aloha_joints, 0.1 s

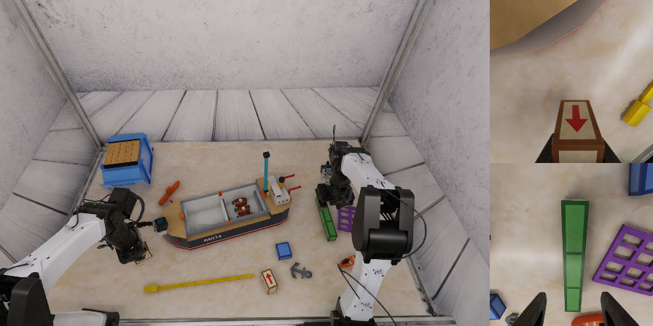R joints -4 110 86 -66 0 -8, 357 -334 81, 0 0 -100, 5 -100 0, 56. L joints -8 75 49 -59 5 51, 216 262 75, 7 -9 -99, -86 -51 -2, 30. Camera -136 -49 865, 66 -1 -75, -2 -100 -1
[-0.147, 1.317, 0.850, -1.025, 0.080, 0.889, 0.32, -0.073, 1.914, 1.504, -1.160, 0.005, -0.138, 0.60]

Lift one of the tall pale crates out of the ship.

[-0.131, 1.327, 0.798, -0.965, 0.107, 0.913, 0.20, -0.073, 1.914, 1.504, -1.160, 0.005, -0.138, 0.61]
